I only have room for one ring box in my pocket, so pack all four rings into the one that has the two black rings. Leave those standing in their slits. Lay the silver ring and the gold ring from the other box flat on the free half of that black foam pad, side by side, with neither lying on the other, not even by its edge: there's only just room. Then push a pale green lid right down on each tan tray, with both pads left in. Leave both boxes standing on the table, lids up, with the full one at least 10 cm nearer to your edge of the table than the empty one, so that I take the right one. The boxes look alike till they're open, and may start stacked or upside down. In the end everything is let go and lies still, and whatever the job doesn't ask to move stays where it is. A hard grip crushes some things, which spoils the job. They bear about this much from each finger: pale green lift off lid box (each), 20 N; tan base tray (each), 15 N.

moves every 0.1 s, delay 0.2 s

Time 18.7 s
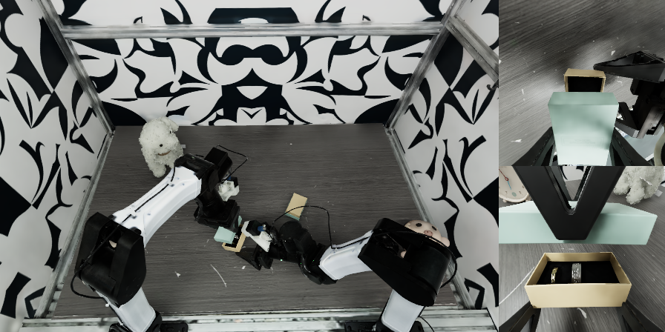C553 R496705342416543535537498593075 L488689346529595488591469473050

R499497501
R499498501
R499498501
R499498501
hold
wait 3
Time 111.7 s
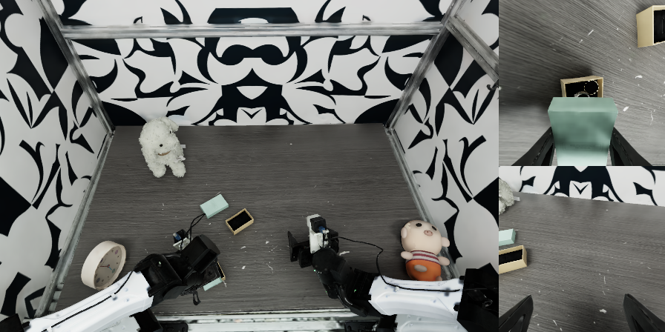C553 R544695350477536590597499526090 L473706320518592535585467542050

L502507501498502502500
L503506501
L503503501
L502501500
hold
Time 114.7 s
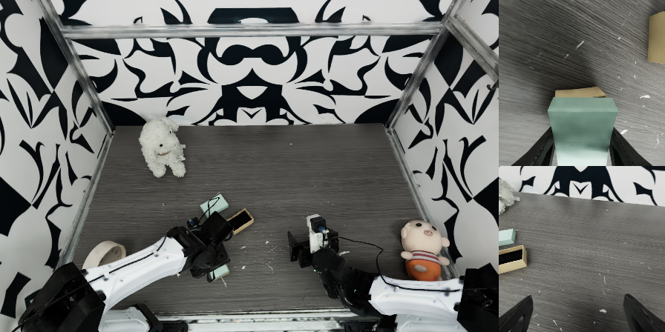C553 R544695350477536590597499526090 L478710328510598519587482547050

L492511491485499509500
L492513490485499509500
L492514490485499510500
L493512490488500508500
L493509490492500506500
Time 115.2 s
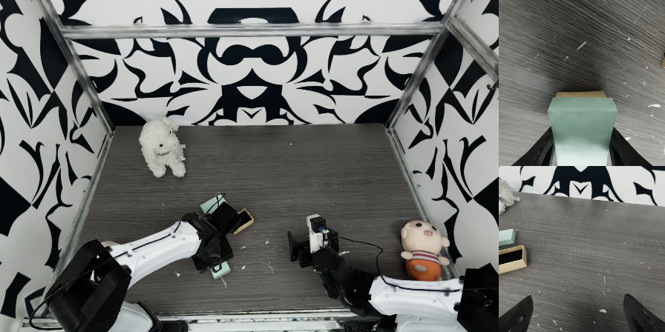C553 R544695350477536590597499526090 L478713330502600506587496550050

L493509490494500504500
L493509491495500504500
L493509490495500504500
L493509490495500504500
L493509491495499504500
L493509490495499504500
L493509490495500504500
L493509491496499504500
L493509491496500504500
L493509491496499504500
L493504491496499504500
L493500491496499504500
L493500491496499504518
L493500491496499504518
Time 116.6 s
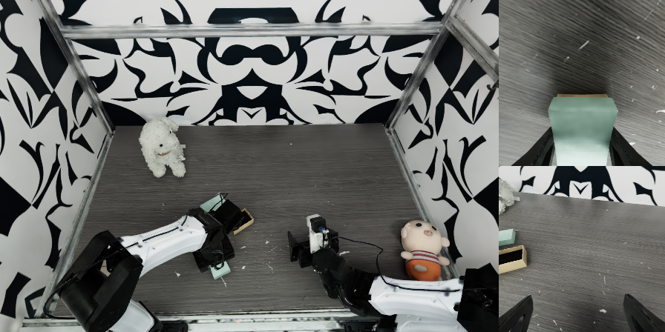C553 R544695350477536590597499526090 L478713330500600502587499549050

L493501491496499503511
L494500493496499503500
L495500493497500503500
L495500493497500503500
L496489495498499502500
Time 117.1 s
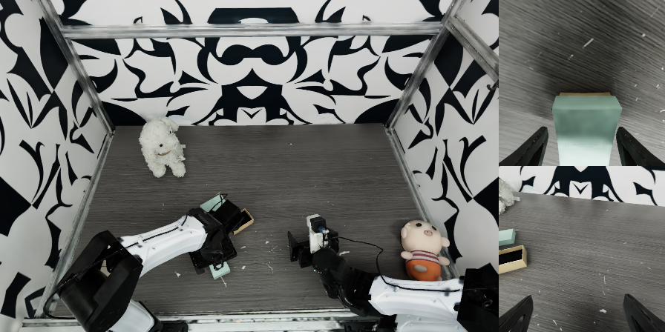C553 R544695350477536590597499526090 L478713329499600501587501549067

L497479497
L499473504500503501500
L499470509501507500500
L498478516501514500500
L495487522501520500500
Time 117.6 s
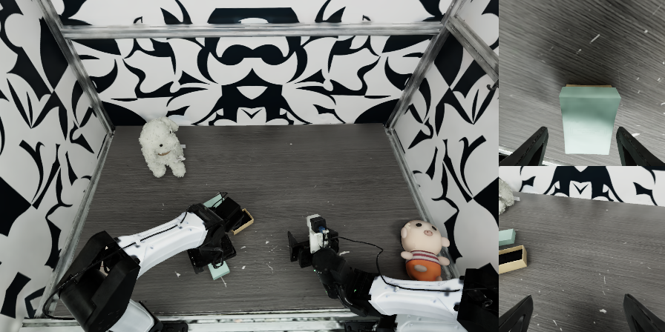C553 R544695350477536590597499526090 L477709329496600498587504549067

L494495525501525501500
L495500527501529502500
L497501528502530502500
L497499531503531501500
L497499532503531501500
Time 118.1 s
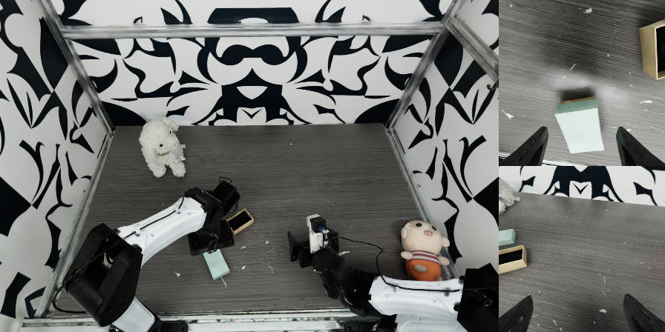C553 R544695350477536590597499526090 L476705338497600499596503528067

L497499534504531501500
L498499534504531501500
L498499534504531501500
L497499535504531501500
L497499535504531501500
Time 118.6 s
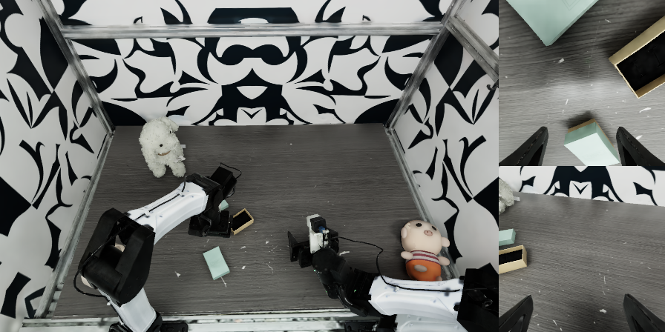C553 R544695350477536590597499526090 L476706351498600501600503491067

L497500534504531501500
L497500534504531501500
L497500533504531501500
L497500533503531501500
L497500531503529501500
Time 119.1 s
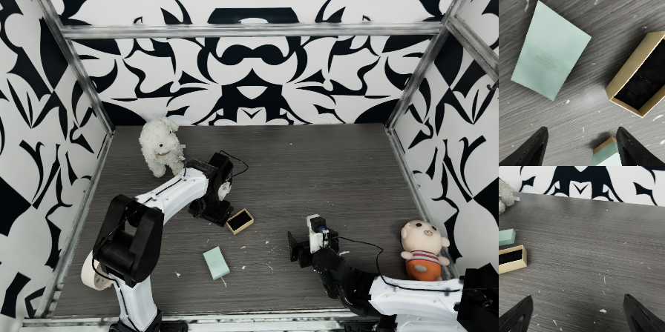C553 R544695350477536590597499526090 L476706362499600504592503461067

L498500527503526501500
L498500522502522501500
L499500514502516501500
L499500513502513501500
L499500512501512501500
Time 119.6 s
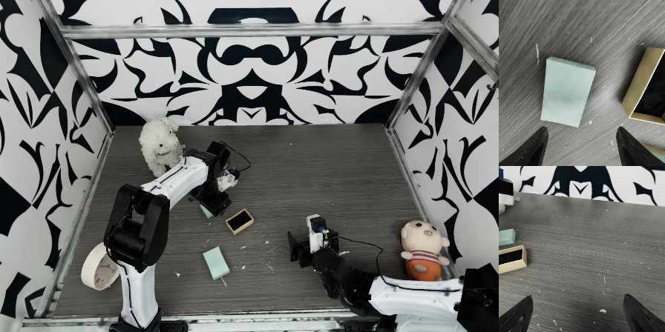C553 R544695350477536590597499526090 L476706373500600507575504434067

L499500514502511500500
L498500515502510500500
L498500513502510500500
L500500514502510500500
L501500511501508500500
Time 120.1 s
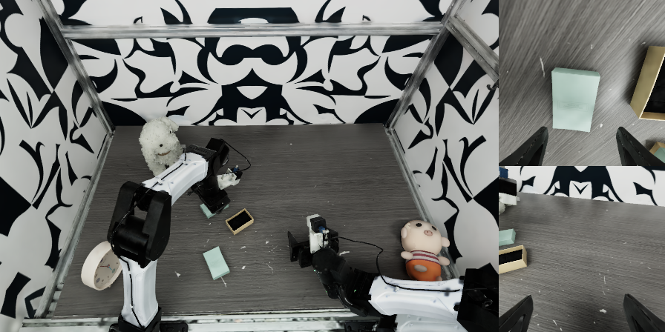C553 R544695350477536590597499526090 L476706375500600507567505426067

L501501508501505500500
L500501505501503500500
L500500504
L500500504
L500500504
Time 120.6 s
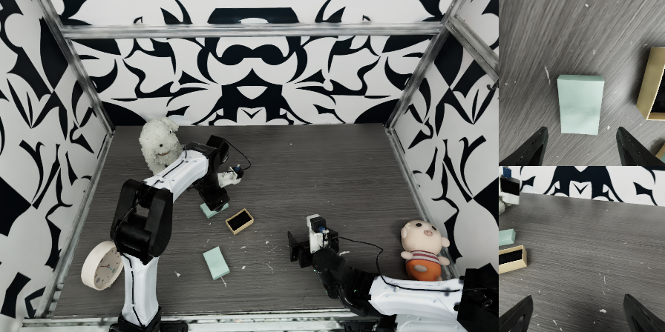C553 R544695350477536590597499526090 L476706378501600507562505422067

L500500504
L500500504
L501500504
L501500503
hold
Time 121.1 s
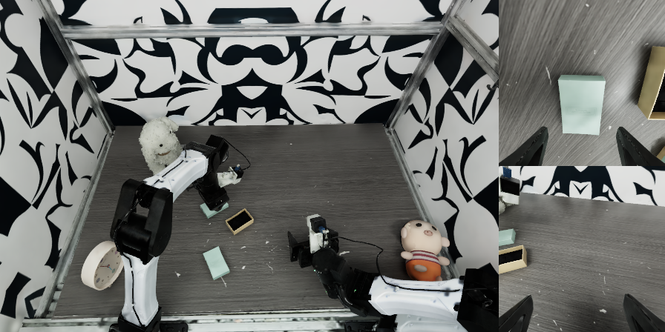C553 R544695350477536590597499526090 L476706378501600508561505421067

hold
hold
L501508500498500501500
L501514500497501501500
L502518500496501501500
L502515499497501501500
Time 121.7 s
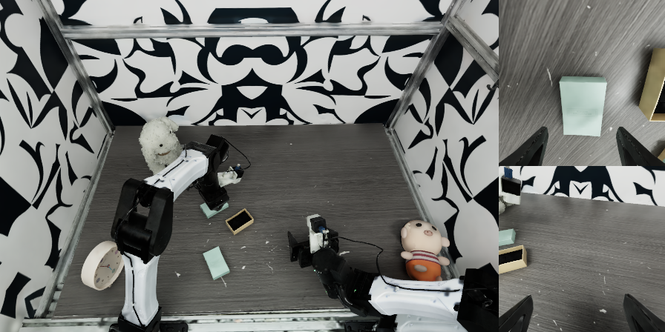C553 R544695350477536590597499526090 L476707379501600507561505421067

L502510500498501501500
L502507501
L502506502
L502508501499500500500
L502510500
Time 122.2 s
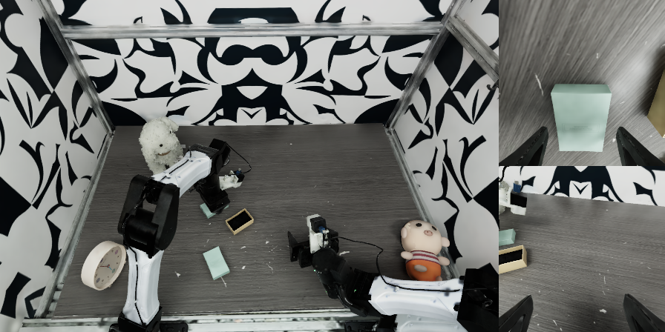C553 R544695350477536590597499526090 L476713379499600503561503421067

L502511500498500501500
L502507500
L502503500
L501500499500500500495
L501499500500500500495
